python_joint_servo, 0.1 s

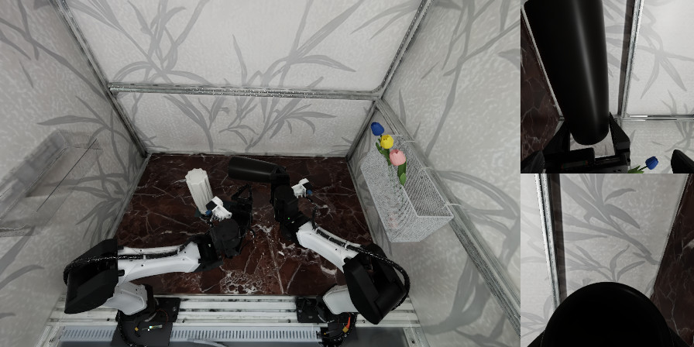R joints 34 83 45 30 31 89, 410 -136 242, 99 4 -12, -12 -9 -99, 74. L joints -65 89 50 39 -52 -90, 295 -27 276, 97 -24 0, 0 1 100, 93. Camera -86 -54 865, 63 -2 -78, 0 -100 3
right.servo_j([0.586, 1.456, 0.784, 0.530, 0.544, 1.555])
right.gripper.move(0.074)
left.servo_j([-1.143, 1.549, 0.879, 0.684, -0.899, -1.568])
left.gripper.move(0.093)

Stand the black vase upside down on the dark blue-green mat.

right.servo_j([0.590, 1.458, 0.786, 0.655, 0.547, 1.571])
right.gripper.move(0.050)
left.servo_j([-1.144, 1.553, 0.877, 0.682, -0.903, -1.571])
